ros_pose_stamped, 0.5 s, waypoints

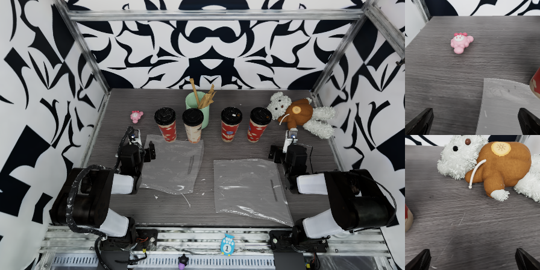R 367 -316 55, 86 -18 -47, -14 -98 11, 89. L 369 316 60, 89 14 -43, 12 -99 -7, 89. Camera -87 41 854, 54 0 -84, 1 -100 0
right_pose: {position: {x: 0.3674, y: -0.3161, z: 0.0549}, orientation: {x: 0.857, y: -0.034, z: 0.508, w: 0.083}}
right_gripper: {position: 0.0886}
left_pose: {position: {x: 0.3686, y: 0.3165, z: 0.0598}, orientation: {x: -0.845, y: -0.033, z: -0.531, w: 0.061}}
left_gripper: {position: 0.0886}

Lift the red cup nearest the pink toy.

left_pose: {position: {x: 0.3692, y: 0.2780, z: 0.0814}, orientation: {x: -0.831, y: 0.039, z: -0.554, w: -0.007}}
